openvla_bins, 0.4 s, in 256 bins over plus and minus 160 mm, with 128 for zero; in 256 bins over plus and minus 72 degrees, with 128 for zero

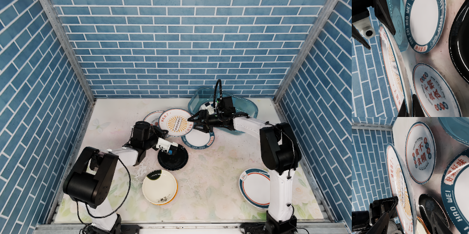R 83 31 953, -89 15 43, 42 63 66, 55. L -48 74 929, 56 -25 79, -29 83 48, 5. Camera 878, 0 -64 -77

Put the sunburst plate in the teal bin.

128 129 128 128 128 127 155 128 128 128 128 128 128 0
